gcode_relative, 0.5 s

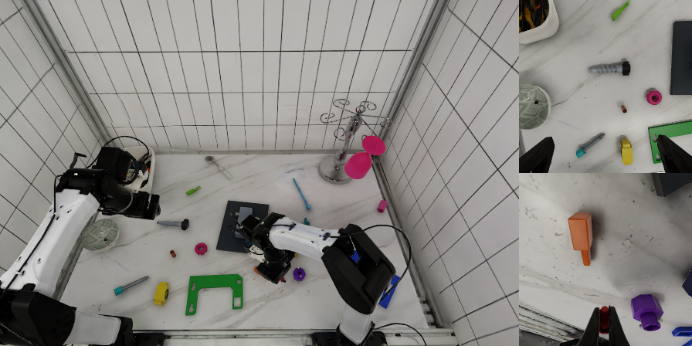R 182 -117 48, -11 -13 -99, 77 -64 0, 8. L 304 274 231, 34 -4 -94, -13 -99 -1, 94. Camera -126 -65 893, 65 0 -76, 0 -100 -1

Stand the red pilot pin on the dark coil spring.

T1 G91 G1 X-0.1 Y0.1 Z-0.2 A0.1 B-0.1 C0.0 S0.0
